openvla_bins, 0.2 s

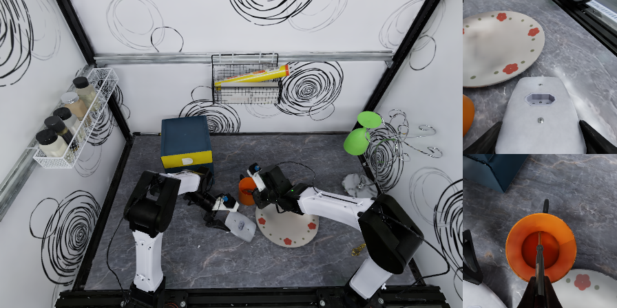R 96 146 903, -36 9 93, 83 -43 36, 9. L -1 242 885, 76 61 23, -38 70 -60, 81. Camera 886, 1 -64 -77

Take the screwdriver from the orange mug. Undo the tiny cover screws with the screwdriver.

129 122 119 128 128 128 7 125 125 123 128 127 127 204
